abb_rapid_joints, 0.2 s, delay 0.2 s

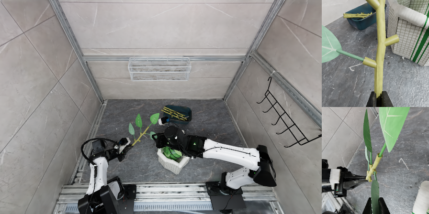R joints 66 85 70 -17 12 44, 217 91 261, 53 68 -51, 44 -73 -52, 8. L joints 25 56 26 -38 62 72, 222 244 133, 54 -73 -43, -83 -55 -11, 8. Camera -127 77 902, 65 -3 -76, -4 -100 1
T_ROB_R: MoveAbsJ [66.0,84.5,70.1,-17.3,12.3,44.0], vmax, fine, tool0;
T_ROB_R: g_MoveTo 8.0;
T_ROB_L: MoveAbsJ [24.6,55.7,26.1,-37.5,62.0,71.8], vmax, fine, tool0;
T_ROB_L: g_MoveTo 8.3;

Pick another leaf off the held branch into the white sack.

T_ROB_R: MoveAbsJ [61.4,79.7,62.0,-7.6,1.8,41.1], vmax, fine, tool0;
T_ROB_R: g_MoveTo 0.0;
T_ROB_L: MoveAbsJ [25.0,55.9,25.8,-37.1,58.0,68.9], vmax, fine, tool0;
T_ROB_L: g_MoveTo 0.0;
